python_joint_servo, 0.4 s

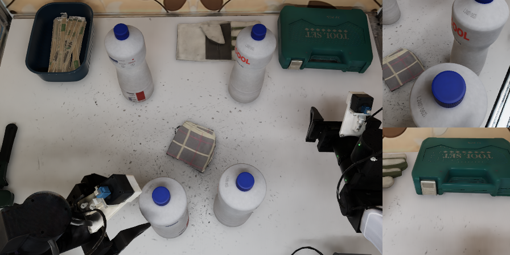R joints -3 64 18 26 -2 0, 346 -317 142, 94 -1 -34, -2 -100 -2, 90. L joints -65 40 57 -55 -4 -3, 112 100 277, 39 -69 -61, -87 -49 0, 69. Camera -1 -2 854, 40 1 -92, 0 -100 -1
right.servo_j([-0.055, 1.123, 0.321, 0.455, -0.035, -0.001])
right.gripper.move(0.090)
left.servo_j([-1.134, 0.703, 1.001, -0.963, -0.065, -0.053])
left.gripper.move(0.069)

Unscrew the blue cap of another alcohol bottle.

right.servo_j([-0.054, 1.118, 0.312, 0.520, -0.049, -0.021])
left.servo_j([-1.132, 0.688, 1.014, -0.972, -0.074, -0.058])
